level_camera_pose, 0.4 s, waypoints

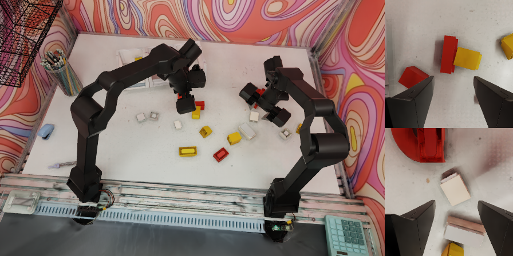R 263 754 471, -8 99 13, 75 14 -64, 50. L 2 715 510, 28 95 12, 15 8 -99, 45. Camera 811, 2 88 47, 100 -2 0
R566689368492599513575514436050 L500679378528595512515508401045

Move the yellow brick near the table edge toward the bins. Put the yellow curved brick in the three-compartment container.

R606687356511597523587502451050 L500687335514599500507499400045
